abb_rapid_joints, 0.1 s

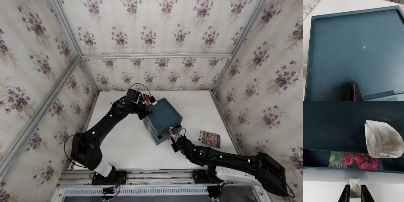R joints 59 61 21 0 28 12, 212 -90 113, 76 37 -54, 51 -85 13, 14. L joints -25 90 79 -41 31 33, 329 53 233, 27 -68 -68, -93 -36 -1, 0. Camera -133 49 889, 65 0 -76, -1 -100 0
T_ROB_R: MoveAbsJ [59.2,60.9,21.5,0.4,27.8,11.9], vmax, fine, tool0;
T_ROB_R: g_MoveTo 13.7;
T_ROB_L: MoveAbsJ [-25.3,89.8,79.0,-41.0,30.6,33.2], vmax, fine, tool0;
T_ROB_L: g_MoveTo 0.0;

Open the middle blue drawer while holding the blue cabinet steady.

T_ROB_R: MoveAbsJ [61.7,58.6,24.6,-14.4,30.0,16.5], vmax, fine, tool0;
T_ROB_R: g_MoveTo 0.0;
T_ROB_L: MoveAbsJ [-25.3,90.6,78.6,-42.2,29.8,33.1], vmax, fine, tool0;
